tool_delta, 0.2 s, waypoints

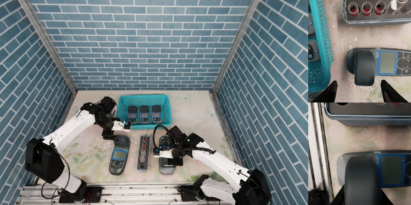R 89 790 272, -32 95 1, 4 0 100, 41. L -190 742 396, 33 94 2, -7 5 -100, 71. Camera 890, 1 76 64, 100 -1 0

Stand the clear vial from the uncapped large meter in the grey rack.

R504498505501502497489 L503505501494503502501
